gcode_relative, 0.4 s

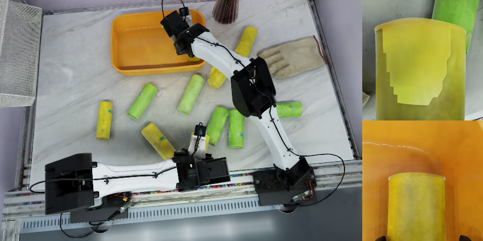R 529 -56 43, 56 -22 -80, -3 -97 24, 59. L 91 -20 74, 42 -16 -89, -29 -96 4, 46. Camera -45 31 909, 30 -2 -95, -9 -100 -1

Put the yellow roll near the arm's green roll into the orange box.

T1 G91 G1 X0.9 Y1.6 Z38.2 A1.9 B-3.2 C0.6 S70.4
T2 G91 G1 X34.6 Y17.3 Z35.6 A2.8 B-0.6 C1.8 S0.3
